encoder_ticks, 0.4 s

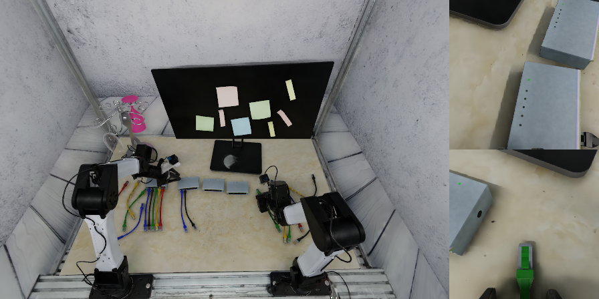R joints 12 93 23 26 -7 -6, 341 -215 17, 69 25 -68, 34 -94 -1, 33. L joints -2 119 75 -26 49 62, 428 168 56, 21 -75 -63, -96 -28 1, 15. Camera -146 -47 877, 67 -1 -74, -1 -100 -1
2180,3107,2313,2344,1973,1984,33,2024,3405,2902,1757,2600,2756,15

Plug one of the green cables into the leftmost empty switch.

2183,3125,2306,2368,1979,1985,34,2024,3405,2902,1757,2600,2756,14
